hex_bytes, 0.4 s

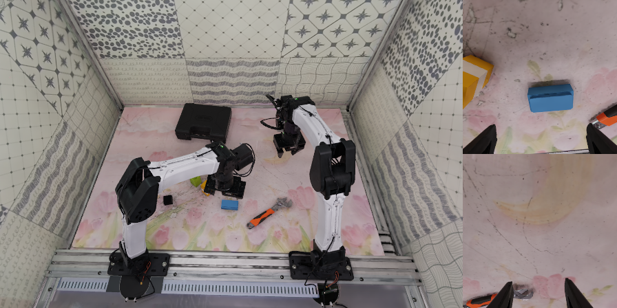R 196 791 546, 1 100 -4, 98 -1 19, 52. L -39 817 386, 0 100 -1, 98 0 -21, 88. Camera 898, -2 82 57, 100 2 0

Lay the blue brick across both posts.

80080080080080080071B7D085D8828097F477D0CD
